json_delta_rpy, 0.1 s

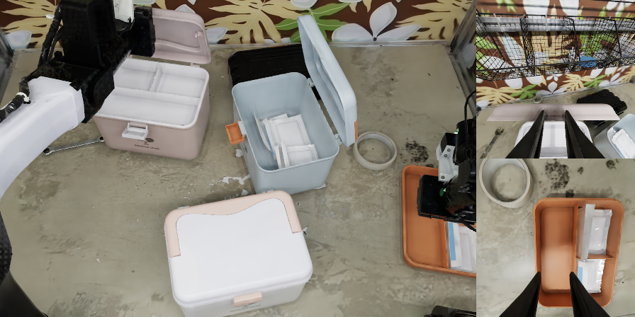R 244 -350 75, 28 -7 -96, -21 -98 0, 43. L 521 166 293, 94 -20 -28, -21 -98 0, 31. Camera -98 16 789, 54 -2 -84, -3 -100 0

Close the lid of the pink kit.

{"left": {"position": {"x": -8.6, "y": 1.7, "z": -4.2}, "rotation": {"roll": 0.0, "pitch": -0.3, "yaw": 0.0}, "grip": 0.29}}
